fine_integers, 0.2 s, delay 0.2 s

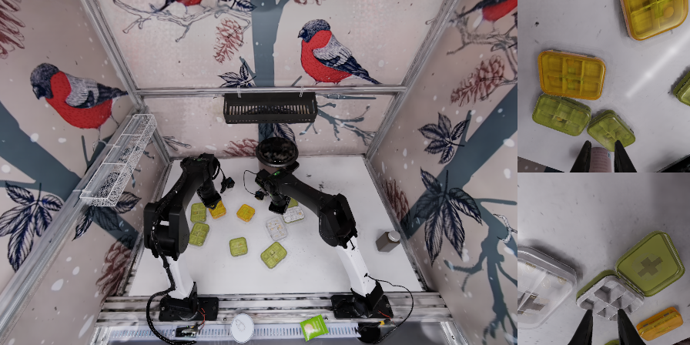R 365 -52 63, 12 -21 -97, 89 -42 20, 21. L 354 251 123, -2 0 -100, -81 -59 1, 19. Camera -118 50 887, 65 0 -76, -1 -100 -1
36486,-5196,6290,24540,15365,-217,2056,35368,25097,12287,27948,-14271,-257,1853

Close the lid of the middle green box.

42575,-3734,7452,16854,24740,1469,1978,35369,25097,12294,27953,-14265,-235,1852
